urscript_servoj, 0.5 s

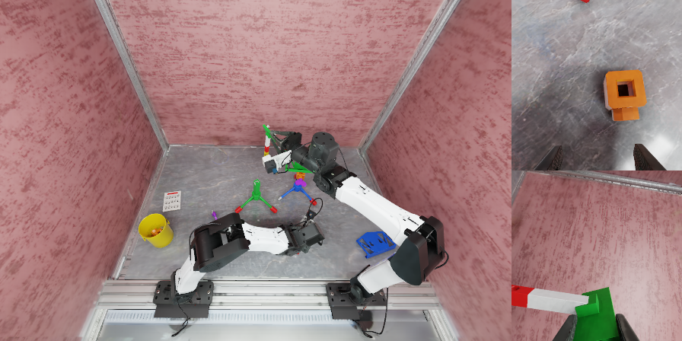R joints 33 89 77 11 -12 -97, 407 2 397, 71 70 -4, -8 13 99, 33. L joints -72 117 73 -12 -22 -31, 212 -134 45, 52 -37 -77, -56 -83 2, 57. Camera -120 75 863, 63 -2 -78, 0 -100 3
servoj([0.5715, 1.5586, 1.3479, 0.1879, -0.2095, -1.7012]) # right
rq_move(165) # right
servoj([-1.2586, 2.0484, 1.2679, -0.2096, -0.3808, -0.5445]) # left
rq_move(97) # left

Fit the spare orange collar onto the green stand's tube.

rq_move(200) # right
servoj([-1.2912, 2.1403, 1.3828, -0.1799, -0.4796, -0.5912]) # left
rq_move(94) # left
